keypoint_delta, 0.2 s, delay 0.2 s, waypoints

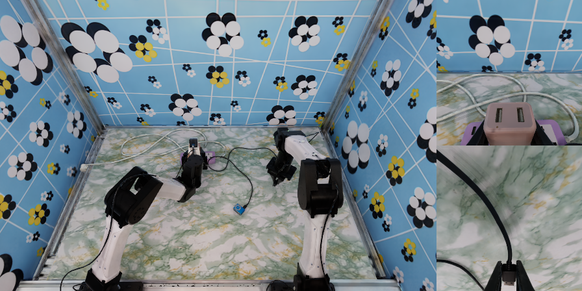R 235 846 522, -3 100 -6, 82 0 -57, 14. L -104 795 643, -3 19 98, 100 2 3, 41. Camera 893, -1 77 64, 100 1 0

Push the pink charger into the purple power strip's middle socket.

R500500500511499493488500509 L501505503458498499540499501
